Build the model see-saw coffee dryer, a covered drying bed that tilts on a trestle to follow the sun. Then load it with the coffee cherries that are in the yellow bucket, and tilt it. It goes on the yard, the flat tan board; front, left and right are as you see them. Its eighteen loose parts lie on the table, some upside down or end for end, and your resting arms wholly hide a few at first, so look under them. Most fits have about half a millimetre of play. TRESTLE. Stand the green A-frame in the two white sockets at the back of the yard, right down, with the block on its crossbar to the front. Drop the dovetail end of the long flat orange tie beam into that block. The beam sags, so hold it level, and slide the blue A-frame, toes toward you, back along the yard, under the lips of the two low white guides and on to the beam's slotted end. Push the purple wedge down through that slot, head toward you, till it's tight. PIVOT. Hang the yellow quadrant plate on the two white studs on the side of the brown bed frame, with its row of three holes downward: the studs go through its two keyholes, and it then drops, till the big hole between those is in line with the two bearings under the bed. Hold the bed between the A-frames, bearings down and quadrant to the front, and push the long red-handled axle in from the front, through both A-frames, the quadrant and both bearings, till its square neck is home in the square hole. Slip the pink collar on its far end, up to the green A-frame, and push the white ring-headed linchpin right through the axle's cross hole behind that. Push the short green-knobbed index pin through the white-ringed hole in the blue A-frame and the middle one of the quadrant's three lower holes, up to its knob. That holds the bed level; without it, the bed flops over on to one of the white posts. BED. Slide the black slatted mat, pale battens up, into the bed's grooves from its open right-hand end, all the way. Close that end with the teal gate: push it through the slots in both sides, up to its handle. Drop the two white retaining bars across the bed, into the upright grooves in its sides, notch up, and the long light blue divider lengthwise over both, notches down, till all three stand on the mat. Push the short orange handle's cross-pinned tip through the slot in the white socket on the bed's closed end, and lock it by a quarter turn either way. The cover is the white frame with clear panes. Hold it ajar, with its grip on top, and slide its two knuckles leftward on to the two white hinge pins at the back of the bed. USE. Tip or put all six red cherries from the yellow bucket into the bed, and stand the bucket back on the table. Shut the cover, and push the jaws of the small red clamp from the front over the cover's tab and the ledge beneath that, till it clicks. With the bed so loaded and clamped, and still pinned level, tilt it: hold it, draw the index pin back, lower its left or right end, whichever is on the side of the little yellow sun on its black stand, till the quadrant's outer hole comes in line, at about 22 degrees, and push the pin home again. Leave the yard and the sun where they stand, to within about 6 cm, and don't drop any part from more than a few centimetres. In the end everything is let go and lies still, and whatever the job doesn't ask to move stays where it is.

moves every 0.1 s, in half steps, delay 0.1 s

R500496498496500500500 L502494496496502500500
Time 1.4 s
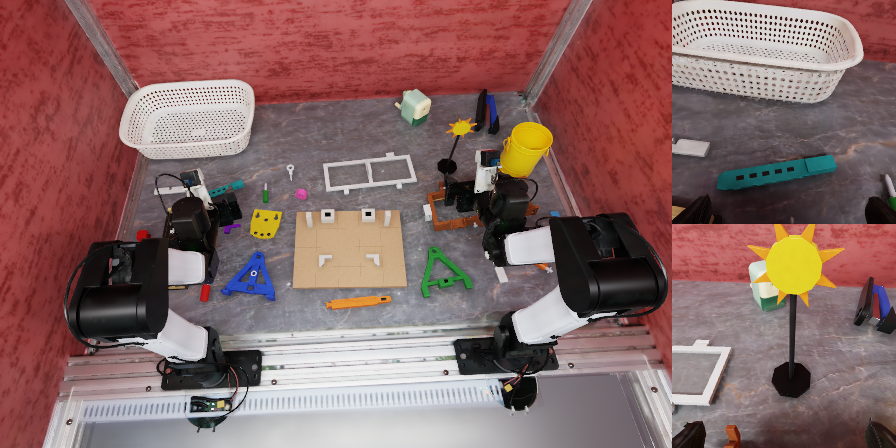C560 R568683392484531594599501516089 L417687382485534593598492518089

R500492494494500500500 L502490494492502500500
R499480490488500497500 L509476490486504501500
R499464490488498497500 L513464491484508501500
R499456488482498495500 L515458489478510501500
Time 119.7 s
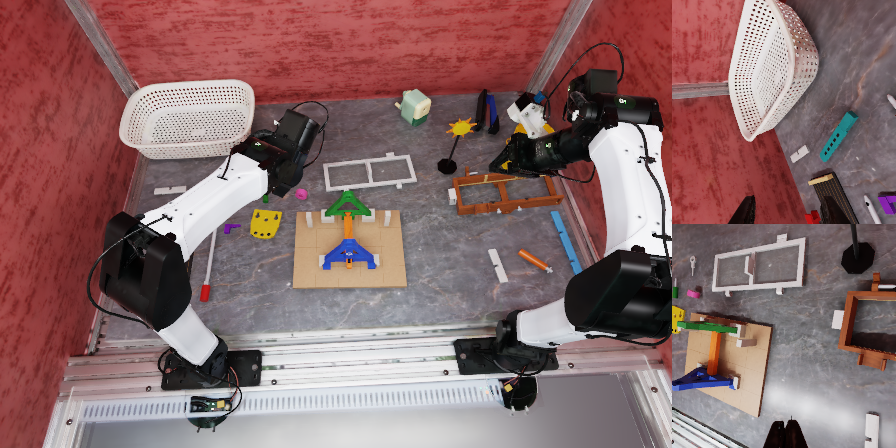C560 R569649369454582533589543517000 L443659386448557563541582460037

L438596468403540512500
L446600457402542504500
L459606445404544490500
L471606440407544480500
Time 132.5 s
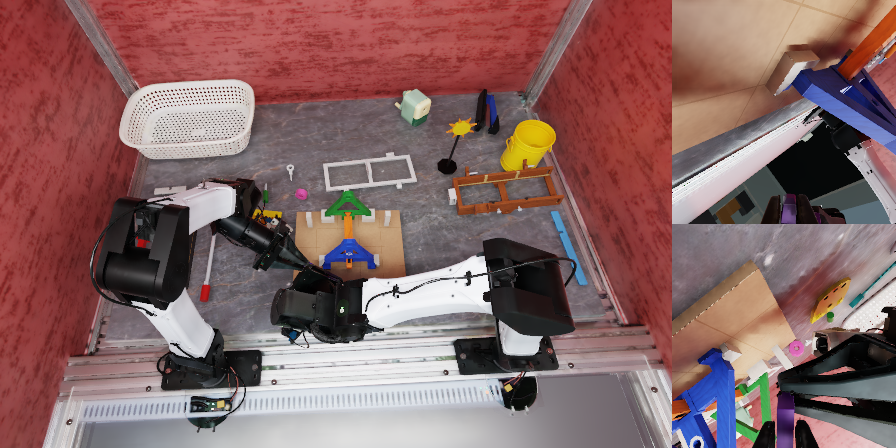C560 R479684331471558576421441516009 L477688333580552469560437549008

R498506500496500500492
R498506500496500500492
R498506500498500500492
R498504500
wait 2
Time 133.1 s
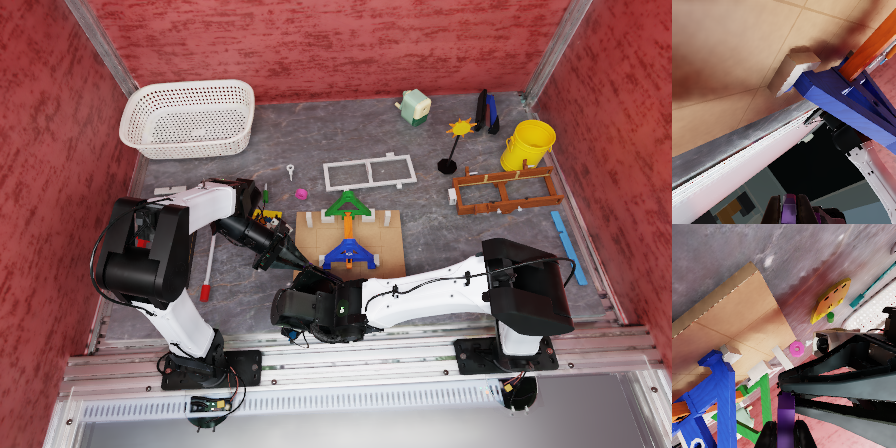C560 R479684331471558576421440516008 L477688333580552469560437549008

hold
hold
hold
hold
hold
hold
hold
hold
L502496500
L502496500
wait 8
R502502500 L498502502498500500524
R502502502 L494508504500498502524
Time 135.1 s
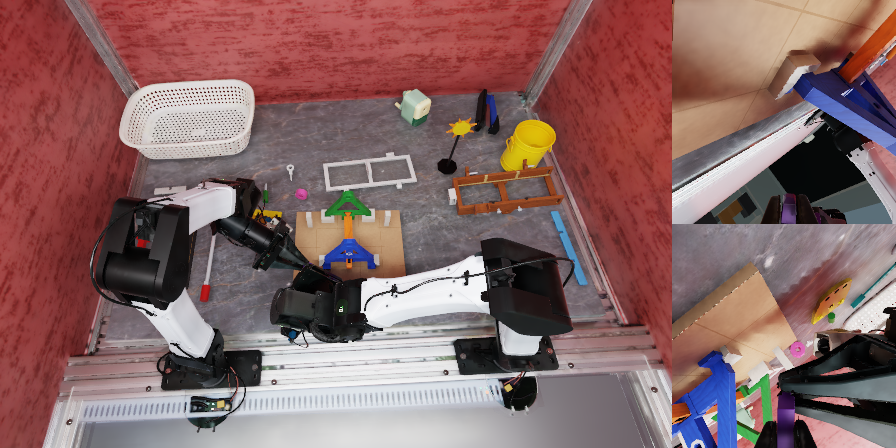C560 R479684331471559576421441517008 L477688333579553470560437549010

L496508504500498502519
R504492506 L494516508
R504488506506504502492 L490510507
R504486506506504502492 L488502507
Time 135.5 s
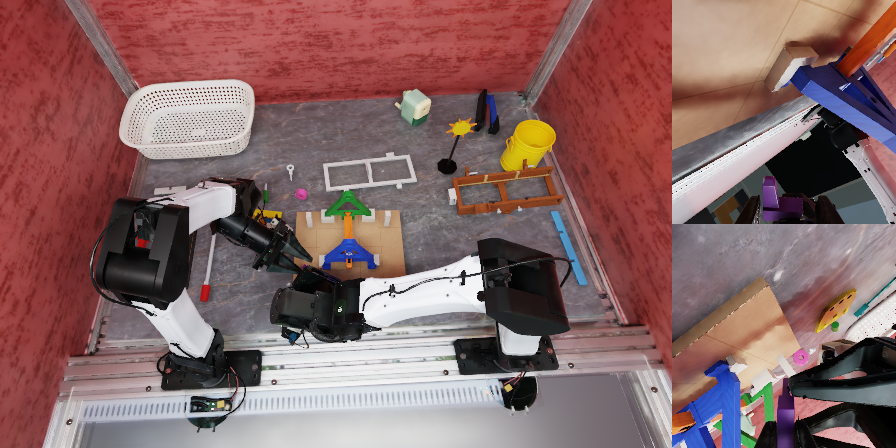C560 R478686331471561574420442517008 L477687332580551469559437550031

R504486506506504502492 L483500509506500502500
R504488506506504502492 L479500515508502502500
R504488504506504502492 L475500517508502504500
R504488504504502502492 L473502514508502504500
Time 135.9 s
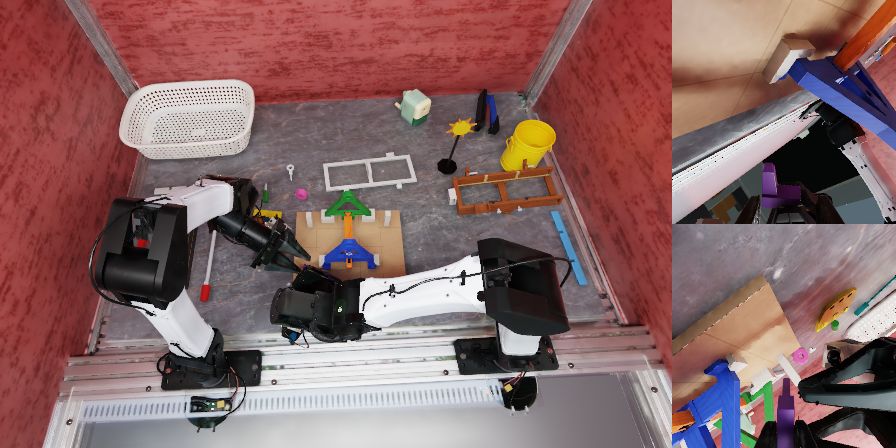C560 R479686331471561574420442517008 L476685333581550469559437551031

R502490502 L469506510506502506500
R502492500 L465508510504502506500
R504494500494506508492 L457504515505502510500
R508496500487512511492 L449502519507504512500
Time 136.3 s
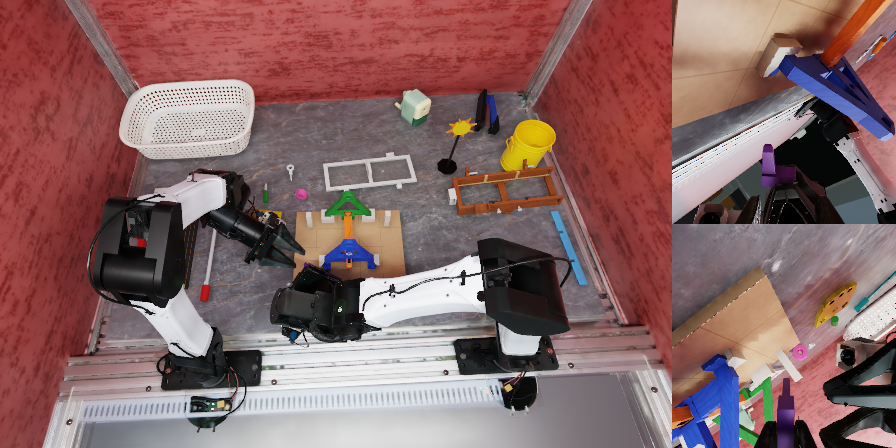C560 R479685331472560575420442517008 L473682335582549470557436552031

R510504497477522517492 L432502528515504521500
R510510495469528522492 L416506533520504529500
R509516490458538532492 L399498544532504538500
R511526489452546535492 L387490551541504545500
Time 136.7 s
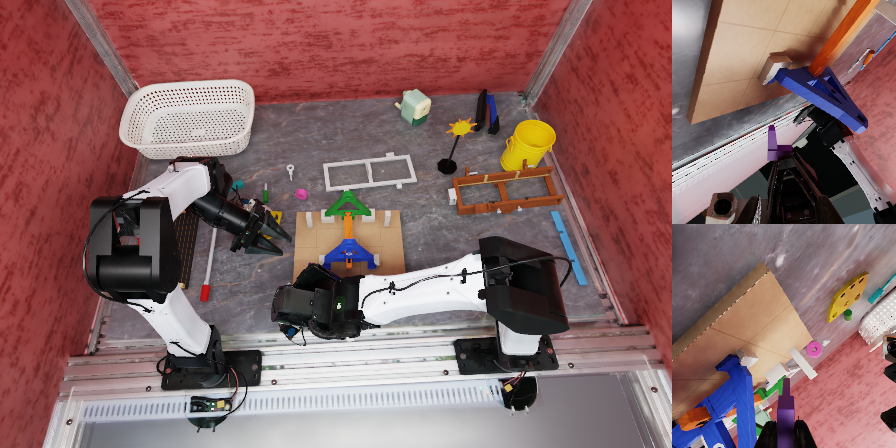C560 R481686332476563574426439529008 L465678341581554476558435549031

R517532485448558539492 L378468559557508549500
R519536483446564539492 L374450561569510554500
R521536481446572539492 L378428559577510557500
R523538481446576537492 L382418557579510557500
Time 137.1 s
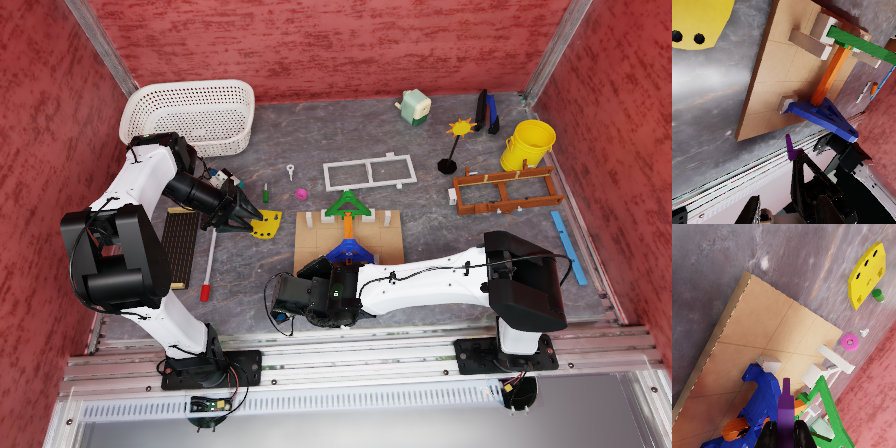C560 R483688331481574565451436559008 L450670351570571495568435533031

R525532483448580537492 L399416546575510555500
R525526483452582537492 L409418541569510552500
R525518483454584535492 L428432532561508548500
R523512483458586534492 L436440530556506543500
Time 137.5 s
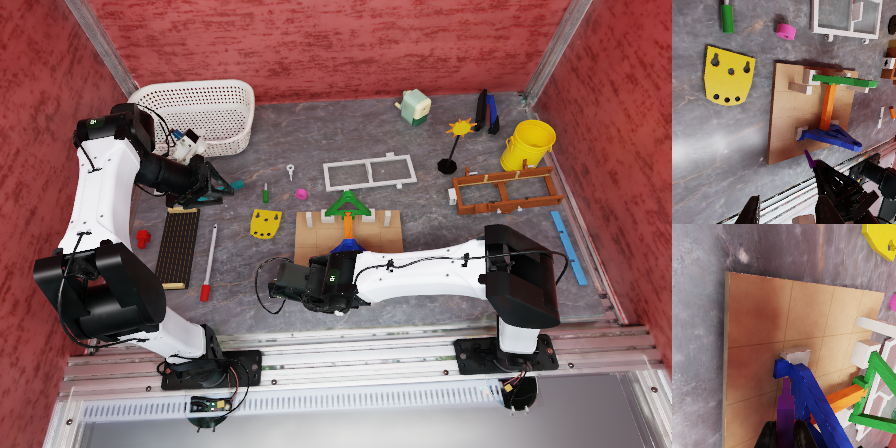C560 R487690331489583554490445583008 L438655357556580521580441508031

R521506485460588534492 L448468529544504535500
R523502487462590532492 L454486531538502530500
R525500489464590530492 L458498534531500526500
R525494491466592530492 L462504532523498523500
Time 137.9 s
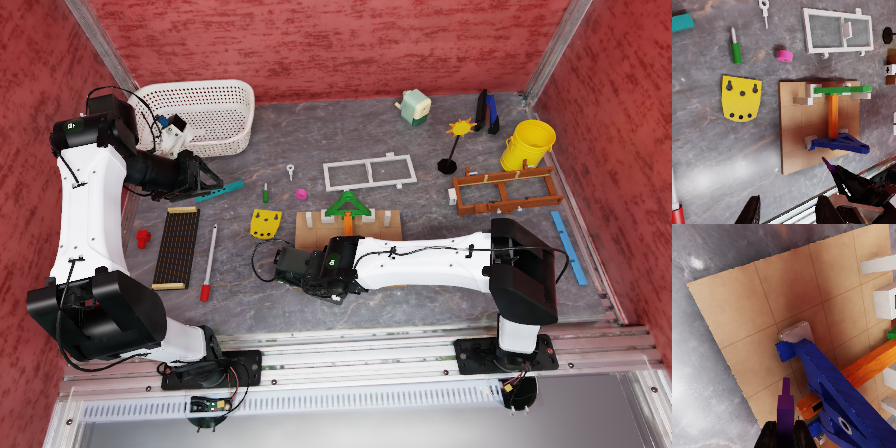C560 R490688331495589545534460585008 L435649357551580531585447497031

R522490493468592530492 L464506530519496521500
R522484495470594530492 L464506528517496521500
R522478497474592531492 L466506526515496521500
R522472499476592529492 L466506526515496519500
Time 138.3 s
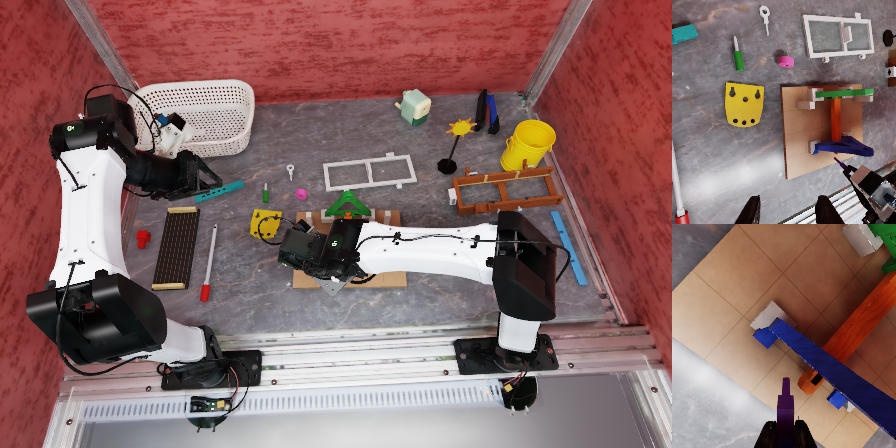C560 R494687333499593536573476564008 L434649358550580533586449495031

R522470501480586529492 L471504524513496517500
R518466503482580527492 L477502521511496513500
R516468503486570525492 L485498517510498509500
R512470503489562523492 L491498512508500504500
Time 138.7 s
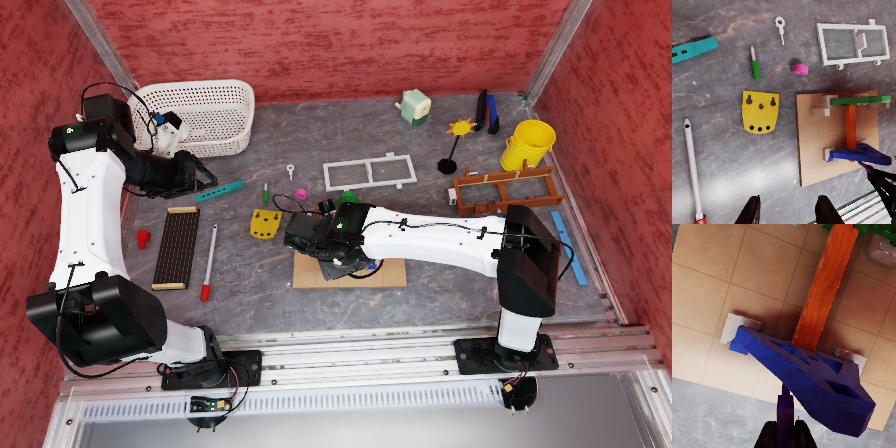C560 R497684336501595530595489530008 L431650360544582537589455494031

R510480501491548521492 L496498506
R508488502491540517492
R504500500491526514492
R502514498491516510492
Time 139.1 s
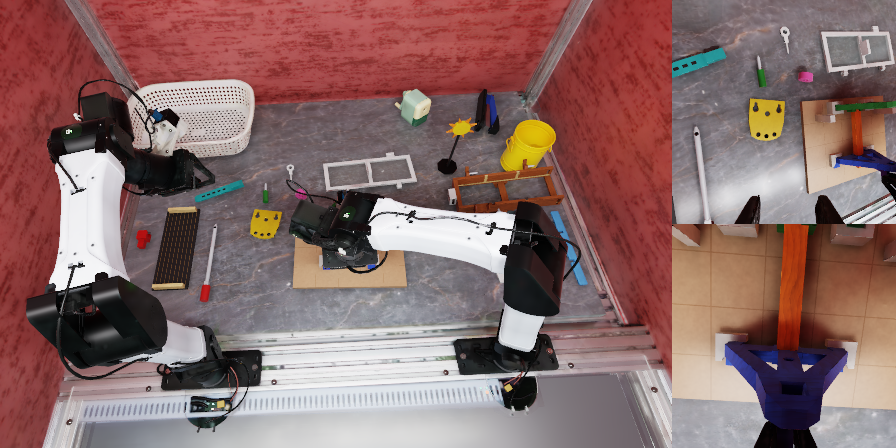C560 R499682338501596528600497507008 L430649361542582540590457493031

R502524496494508506492
R500528496494504504492
R498520498496504504492
R496512498496502506492
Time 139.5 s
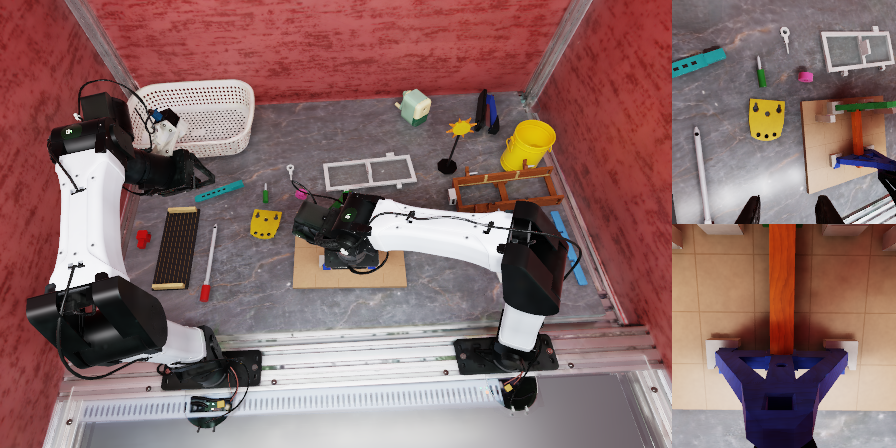C560 R500685338501596527600498503008 L430649361542582540590457493031

R498508498496502504492
R498506498496502504492
R498504498496502504492
R498504498
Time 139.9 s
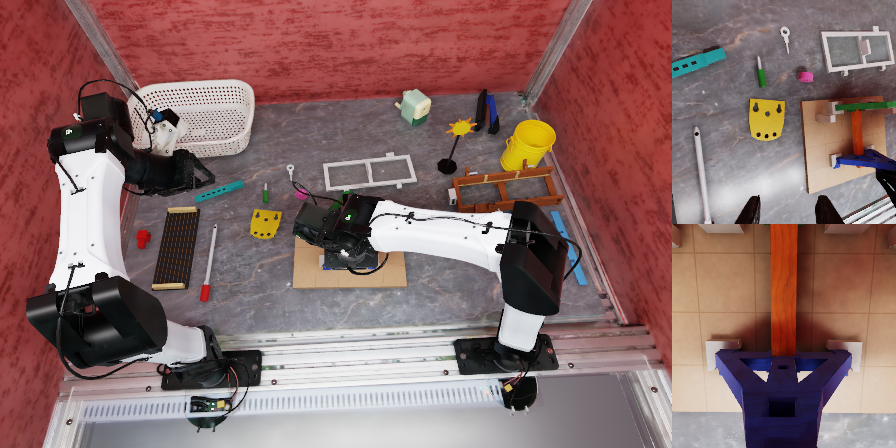C560 R499686338500596526600499503008 L430649361542582540590457493031

R500502496
hold
hold
hold
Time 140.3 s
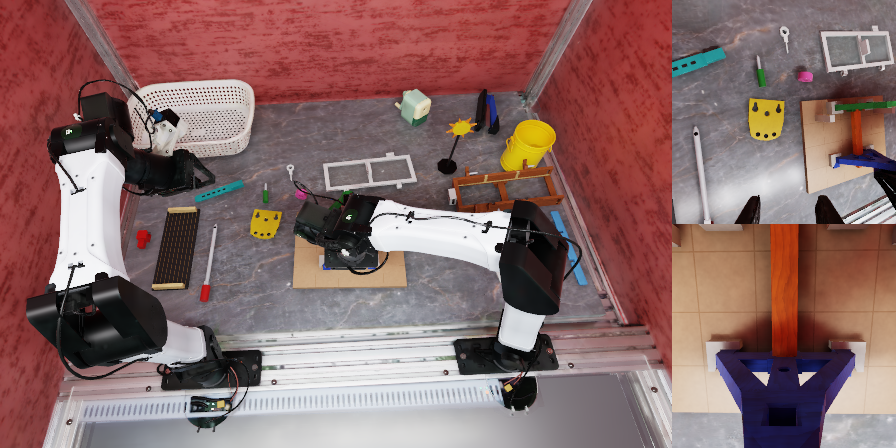C560 R499687338499597525600500502008 L430649361542581540590457493031

hold
hold
hold
hold
hold
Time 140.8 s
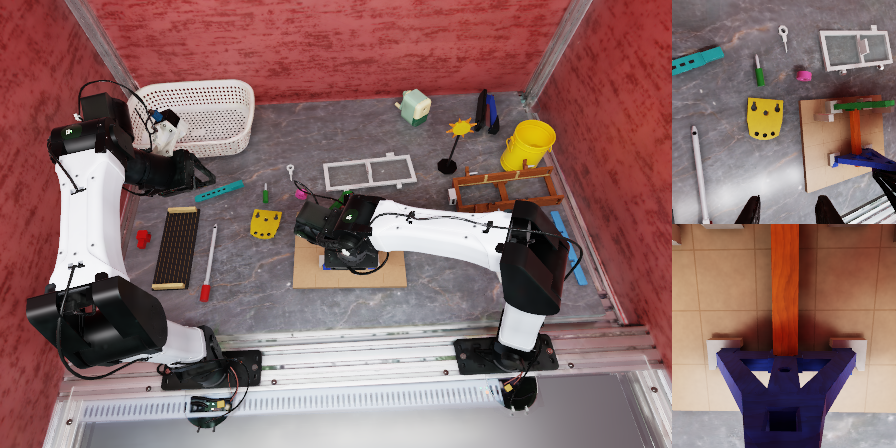C560 R499687338499597525600501502008 L430649361543581539590456493031

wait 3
R500506498
R498508496500498498492
R498512496
R496514496
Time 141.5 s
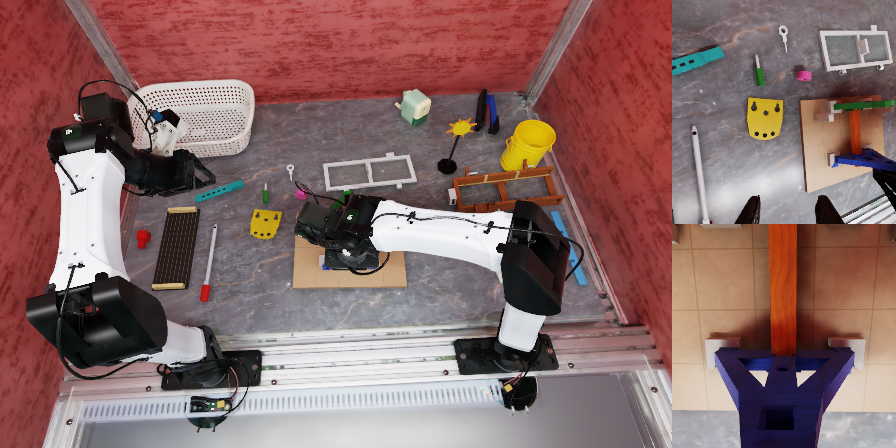C560 R500687338499597525600501502008 L430649361543581539590456493031

R498512500
R494508500
R492506502
R492506502
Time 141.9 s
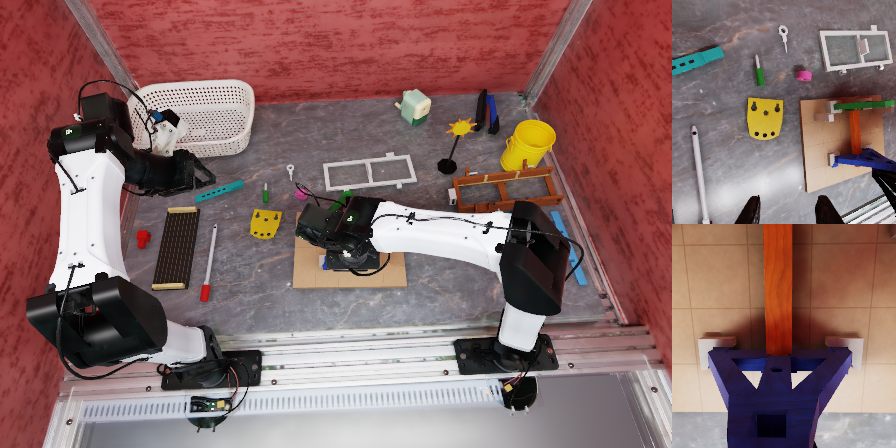C560 R500688337500597524600500502008 L430649361543581539590456493031

R494506502
R494504500
R494506500
R496506500
R498504500
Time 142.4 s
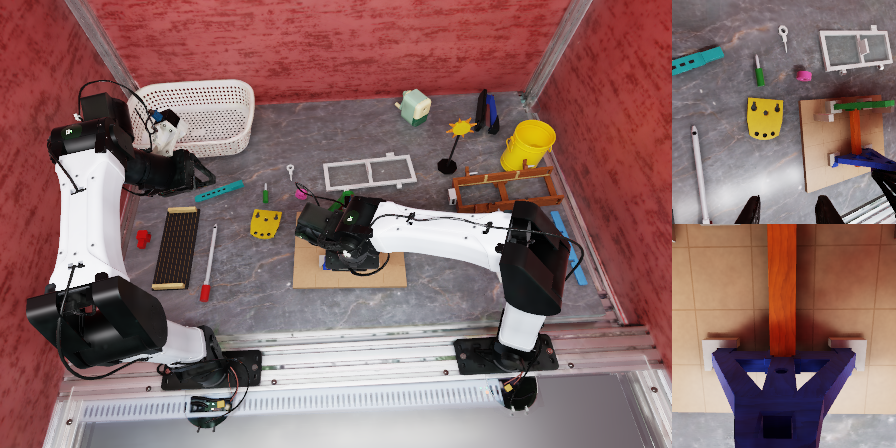C560 R499688338499597525600501502008 L430649361543581539590456493031

R498506500
R500506500
R500504500
R500506500
R502504500
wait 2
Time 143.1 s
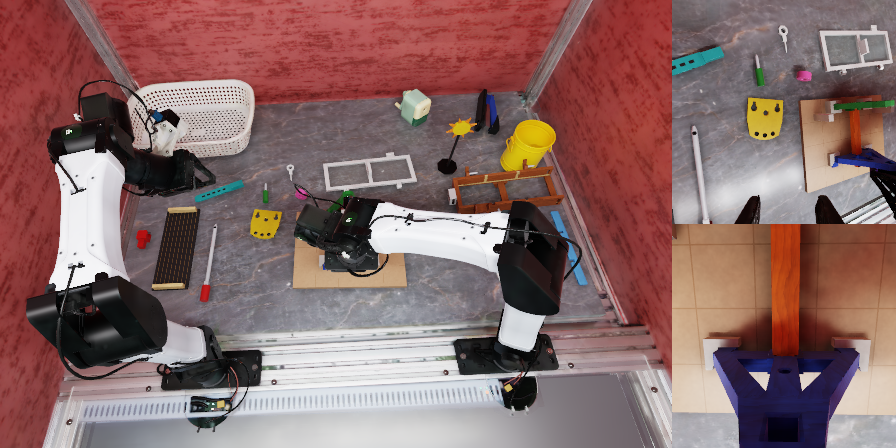C560 R499688337499597525600501502008 L430649361543581539590456493031

hold
R502502504
R504506506
R502508506
R502512506
R502514504
R502516504
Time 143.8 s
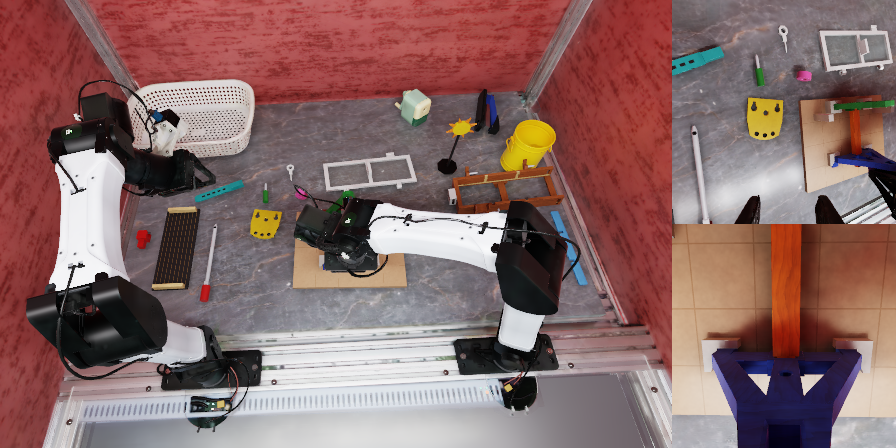C560 R499689337499597525600500502008 L430649361543581539590456493031

R502518504
R500520506
R502514506
R502514506
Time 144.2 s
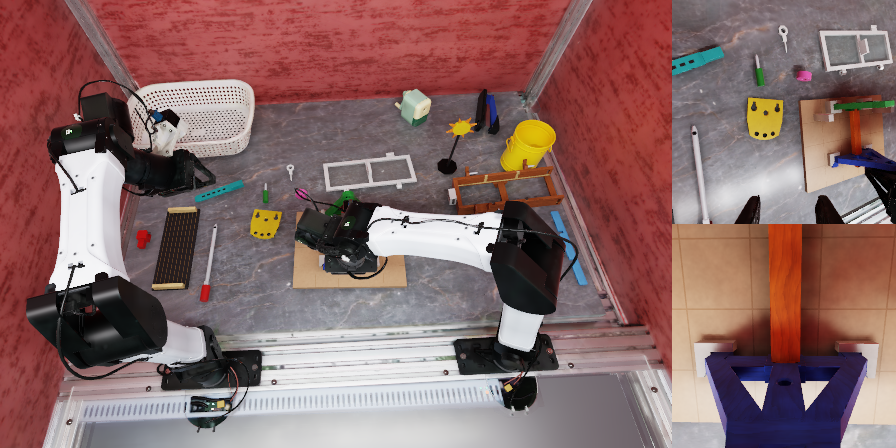C560 R499692337499597525600500502008 L430649361543581539590456493031

R502516506
R502520506
R502522504
R502516502
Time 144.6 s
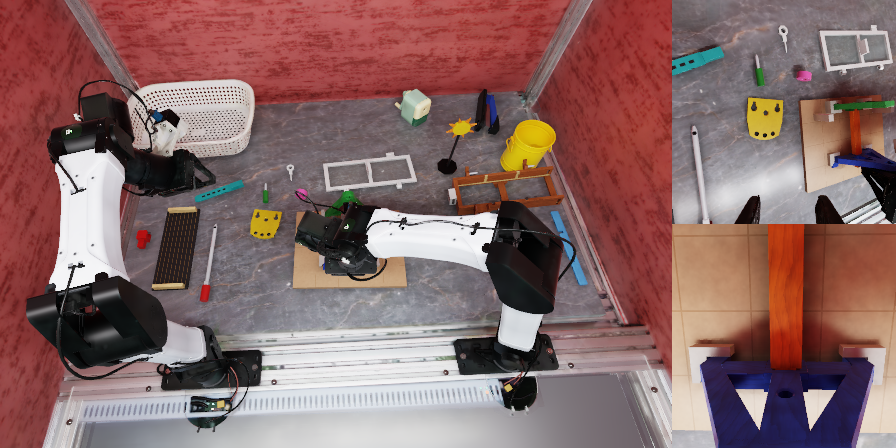C560 R499694338499597525600500502008 L430649361543581539590456493031

R502516502
R502522504
R502522504
R500500500
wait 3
R502496502500500500525 L494510500492496502508
R502494502500500500525 L486520497484492503508
R502494502500500500520 L475556488465488508500
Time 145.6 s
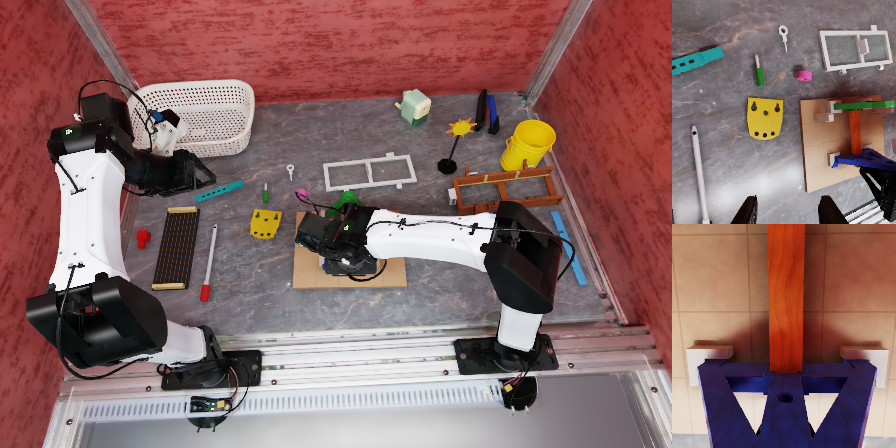C560 R499694338499597525600500502022 L430649361543582539590456493036

R502494502 L461588484451484513500
R502486500 L450624469435484522500
R500478496 L443648451426486530500
R500468494 L442652428420494535500
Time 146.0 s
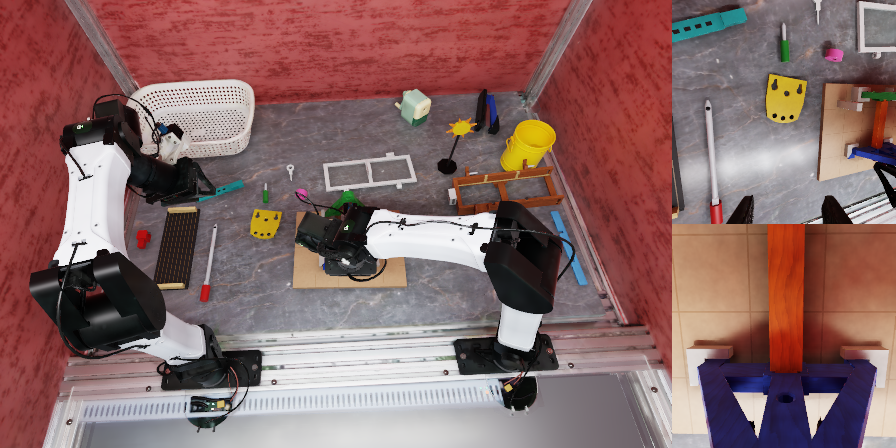C560 R499694338499597525600500502032 L426661359537590523592461506038

R496454492 L443644418419502541500
R495442490 L451622417427512544500
R497432490 L459606419433520542500
R517426489492502506500 L472588430448524539500
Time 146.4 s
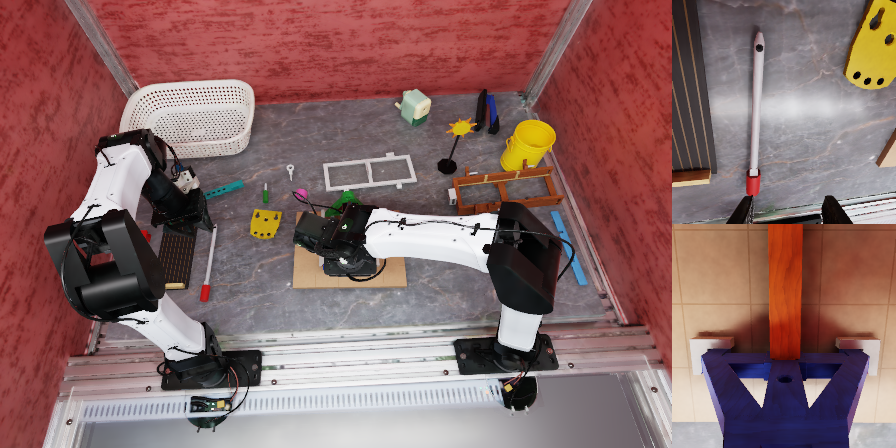C560 R499692336501597524600499503032 L419683348521597489597481516038

R535422490484504505500 L477580443460526536500
R553422487474502506500 L484566459474520527500
R563424486465502508500 L486554473483514519500
R563428482463498512500 L485536487491506514500
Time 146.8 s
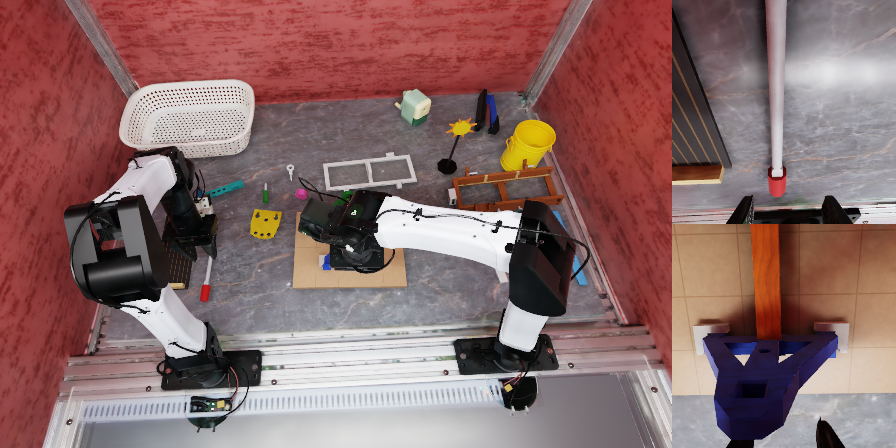C560 R504684336501598518600499500032 L418694340507595470600495507038

R557428477461496514500 L488522493491504512500
R551428477463492520500 L492512494492504508500
R549426479465492524500 L492508492492504508500
R553416483468490532500 L495508490490502505500
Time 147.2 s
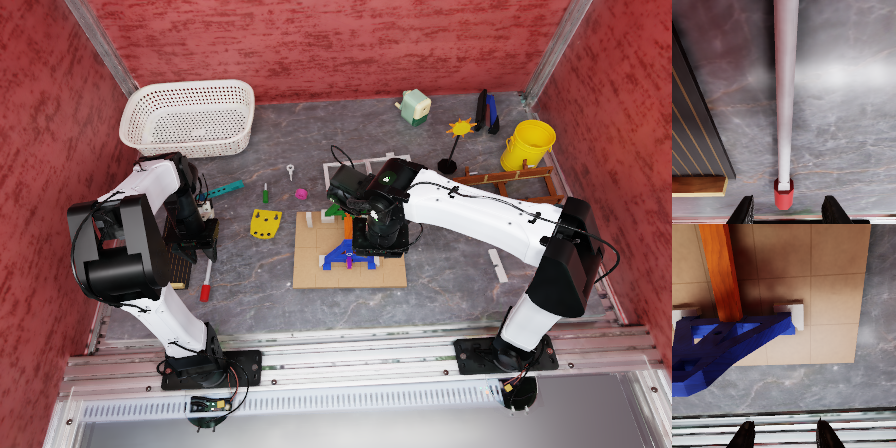C560 R513676336497600501600503497032 L417697340504595470600498505038

R555406485470490538500 L495508490490502505500
R556398495477490549500 L497508490490502505500
R558394501483488553500 L496504492494500504500
R556398507495486556500 L498498494
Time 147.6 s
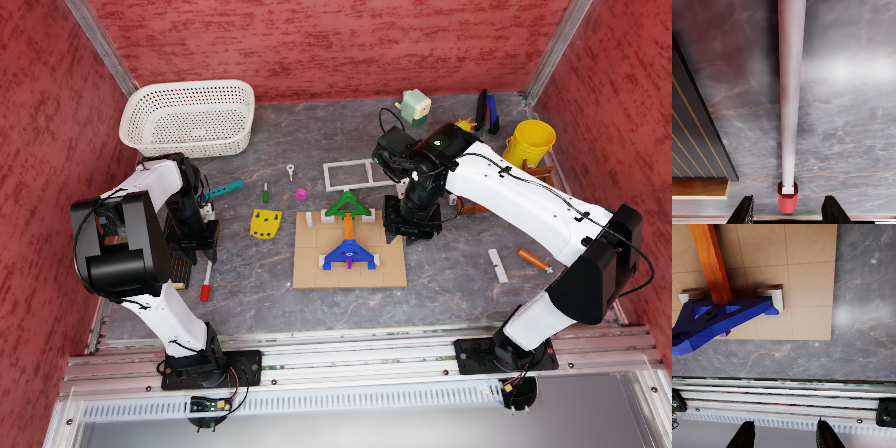C560 R523666338484598490599515494032 L417698339502595468600499504038

R551402515507484554500 L498496494
R549412523519482551500 L500496494
R548416531527482548500 L500498494
R552426543538484542500 L500498496
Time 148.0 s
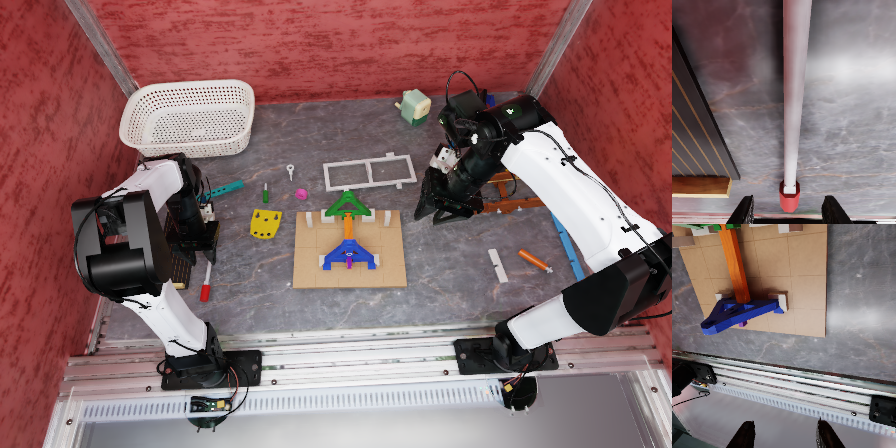C560 R535655344464593490593536492032 L416698339501594467600501504038

R557432551544486537500
R567442560552486527500
R572448570559486520500
R578460575560486510500
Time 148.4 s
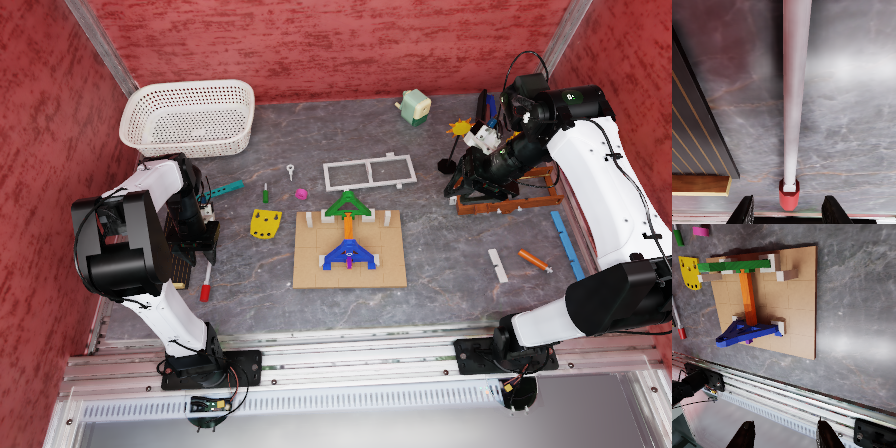C560 R550648354451587506587549497032 L416698338501594466600501504038

R582470577560488502500
R572480570552488495500
R564492564547490493500
R543504547534490494500
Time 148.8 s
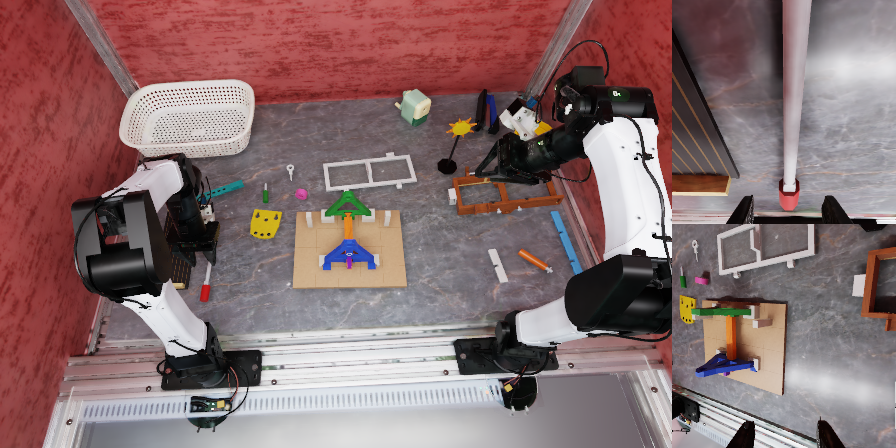C560 R564647365453585525588546507032 L416698338501594466600501504038

R532516536524490495500
R517508525518492499500
R507498518514492501500
R501492514512494503500
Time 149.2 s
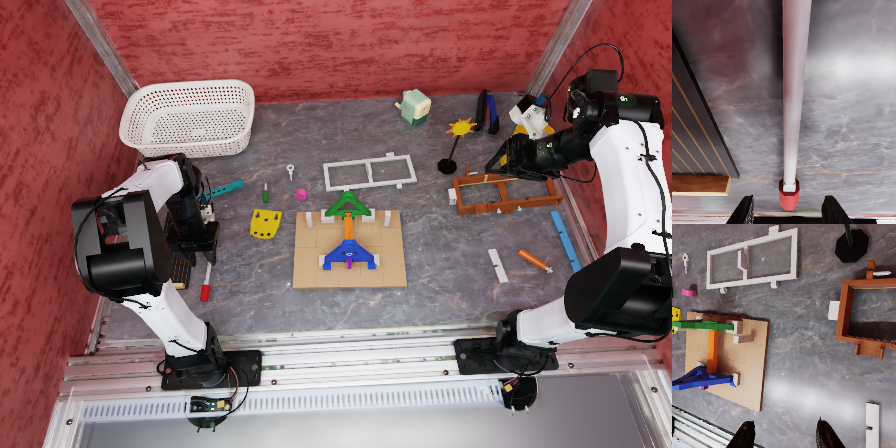C560 R570649369456584531590543513032 L416698338501594466600501504038

R497492510510494503500
R498490508510496503500
R498492508510496503500
R498492506508496504500
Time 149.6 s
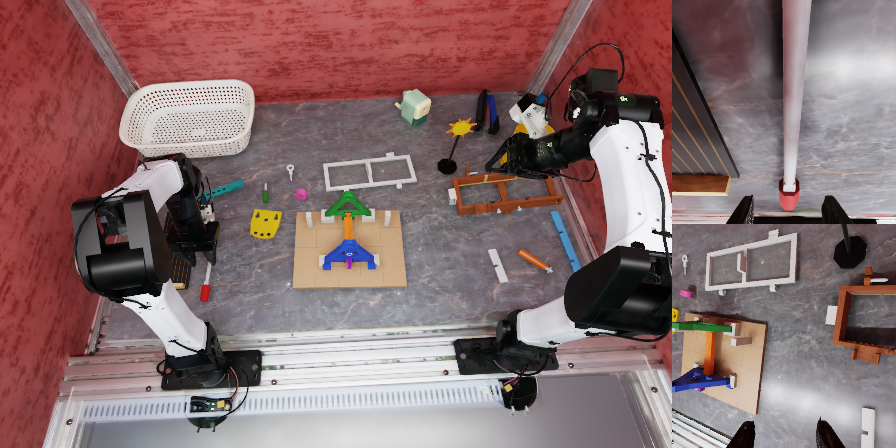C560 R570649370456584532590542515032 L416698338501594466600501504038

R496492502506498504500
R494492500
R494494498
R494494498
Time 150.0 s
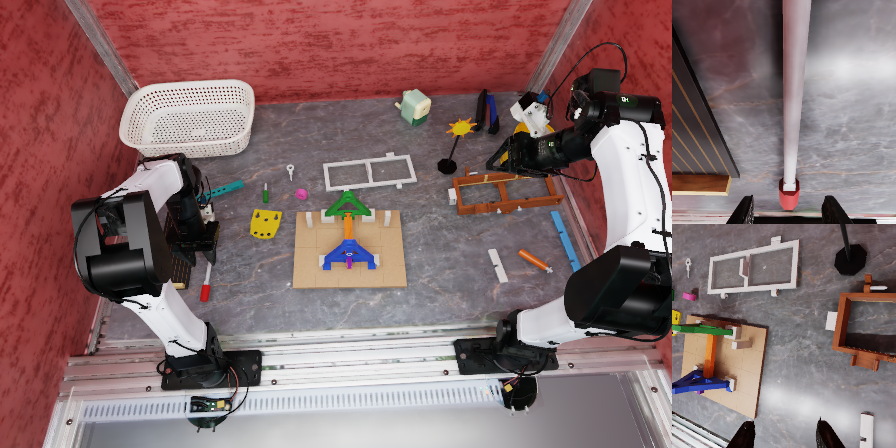C560 R570649370455582534589542516032 L416698338501594466600501504038

R496494498
R498496498
R498496498
hold
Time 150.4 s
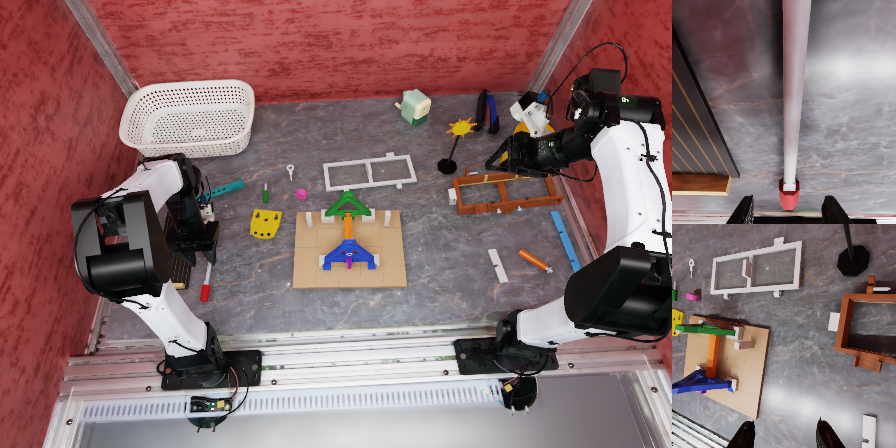C560 R570649370454582534589543517032 L416698338501594466600501504038

hold
hold
hold
L502514496
L502524492
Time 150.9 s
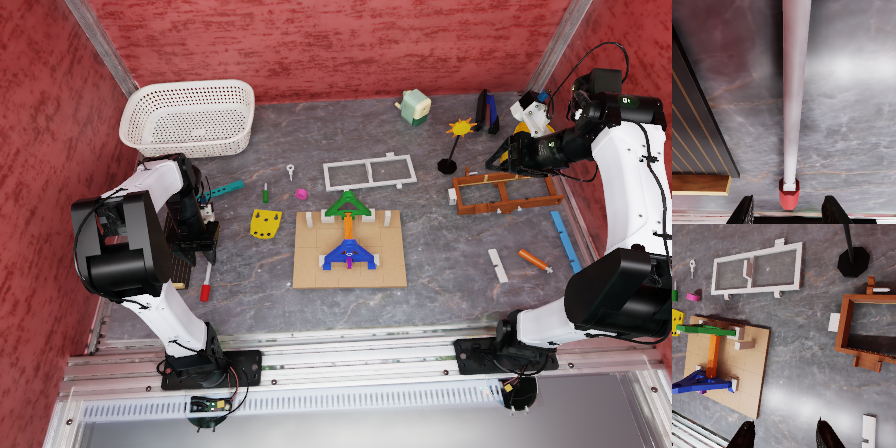C560 R570648370454582535589543517032 L416698338501594466600501504038

L502526494500498500500
L500526502
L498526508
L498526504
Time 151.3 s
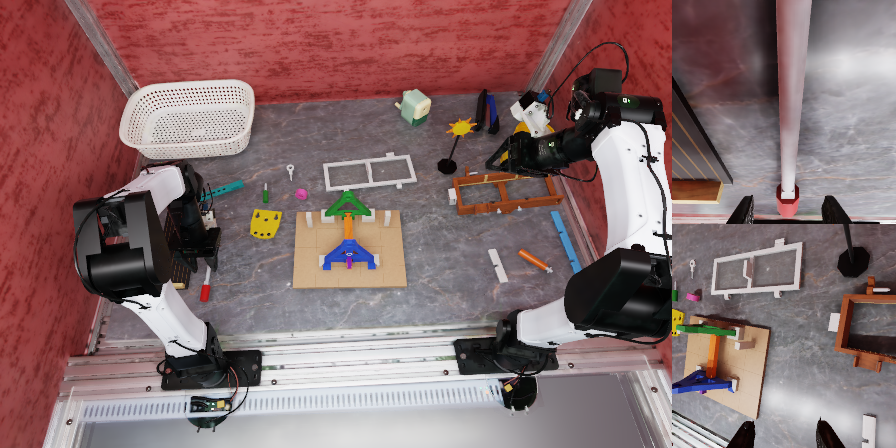C560 R570648370454582535589543517032 L417701336501593464600500504038

L498520506
L498520508
L498522506
L498520504
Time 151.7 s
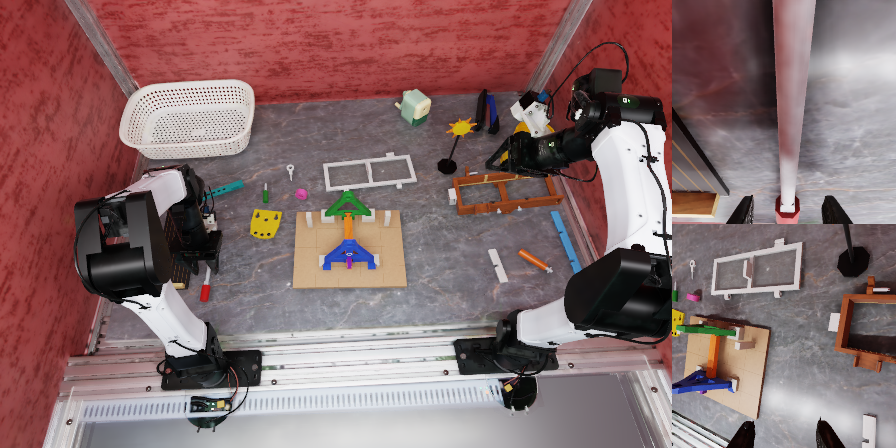C560 R570648370454582535589543517032 L417703335501594465600501504038

L498520504
L498518506
L498516506
L498514506
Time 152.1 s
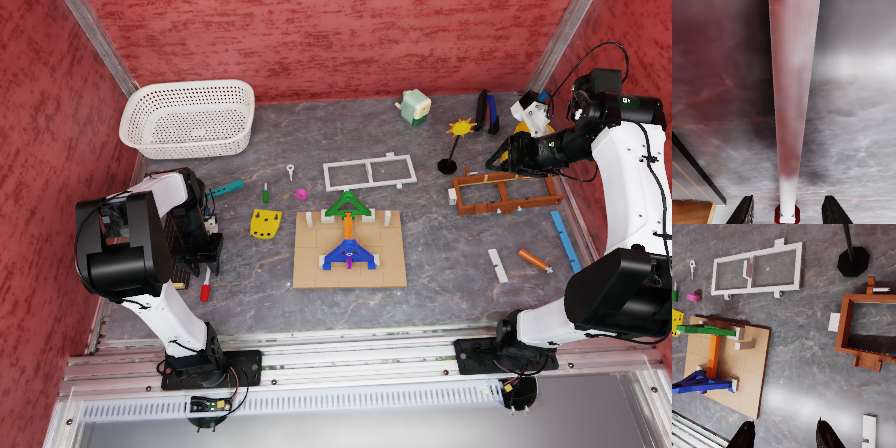C560 R570648370454582535589543517032 L417705335501594466600501504038

L498510508
L498508508
L498508506
L498508506
L498508506
L498508506
L500508506500500500461
